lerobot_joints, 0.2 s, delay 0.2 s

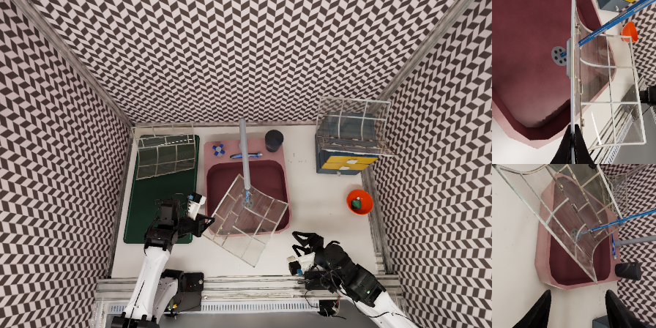R joints 44 27 40 -47 -6 -63, 141 -144 220, 50 65 -57, 72 5 69, 51. L joints -8 61 45 -44 44 -2, 225 160 170, 25 -73 -63, -39 -67 63, 1. Camera 89 27 1150, 35 0 -94, -1 -100 0
{"right_j1.pos": 44.0, "right_j2.pos": 27.4, "right_j3.pos": 39.8, "right_j4.pos": -46.9, "right_j5.pos": -6.3, "right_j6.pos": -62.9, "right_grip.pos": 55, "left_j1.pos": -7.6, "left_j2.pos": 61.3, "left_j3.pos": 44.6, "left_j4.pos": -44.2, "left_j5.pos": 44.0, "left_j6.pos": -1.8, "left_grip.pos": 1}

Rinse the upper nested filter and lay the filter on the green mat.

{"right_j1.pos": 26.3, "right_j2.pos": 26.8, "right_j3.pos": 36.9, "right_j4.pos": -48.2, "right_j5.pos": -21.7, "right_j6.pos": -94.6, "right_grip.pos": 55, "left_j1.pos": -5.5, "left_j2.pos": 77.3, "left_j3.pos": 54.0, "left_j4.pos": -54.0, "left_j5.pos": 54.9, "left_j6.pos": 23.7, "left_grip.pos": 0}
